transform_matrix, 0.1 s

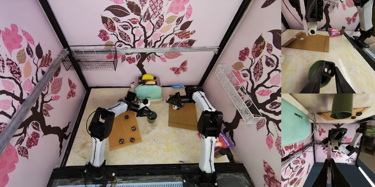R 453 -117 211, -5 98 -20, -100 -5 -2, 9. L 384 12 140, -10 -94 -33, -99 6 13, 31. Camera -85 39 907, 65 5 -76, 8 -100 0
right matrix: 0.032 -0.998 -0.046 0.453 -0.199 -0.052 0.979 -0.117 -0.980 -0.022 -0.200 0.211; gripper: 0.009
left matrix: 0.101 -0.990 -0.102 0.384 -0.341 0.062 -0.938 0.012 0.935 0.129 -0.331 0.140; gripper: 0.031

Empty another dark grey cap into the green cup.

right matrix: 0.009 -0.999 -0.037 0.456 -0.183 -0.038 0.982 -0.123 -0.983 -0.002 -0.183 0.213; gripper: 0.000
left matrix: 0.124 -0.992 -0.011 0.393 -0.356 -0.034 -0.934 0.008 0.926 0.120 -0.357 0.137; gripper: 0.020
